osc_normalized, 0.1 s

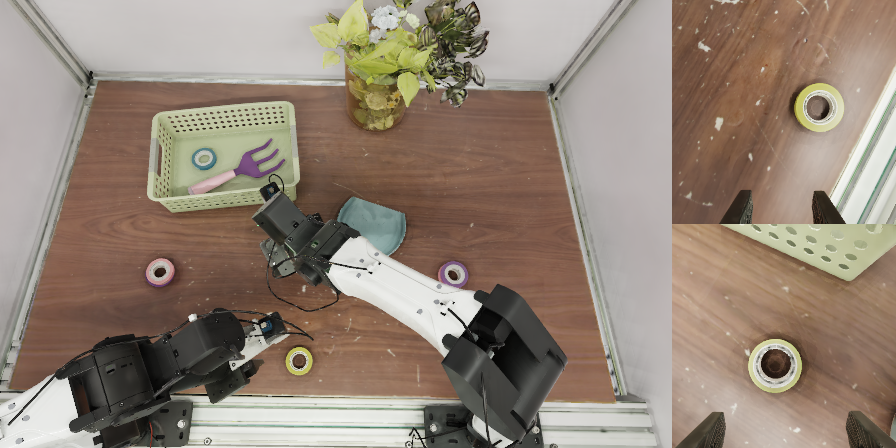R 319 40 69, 40 26 -88, 53 -85 -1, 68. L 113 91 102, 19 -41 -89, -88 -48 3, 35. Camera 67 -39 777, 38 0 -93, 2 -100 1

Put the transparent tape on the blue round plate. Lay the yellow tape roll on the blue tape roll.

[0.003, 0.007, -0.004, 0.000, 0.000, 0.000, -0.38, -0.027, -0.034, -0.025, 0.010, 0.004, -0.015, 0.26]
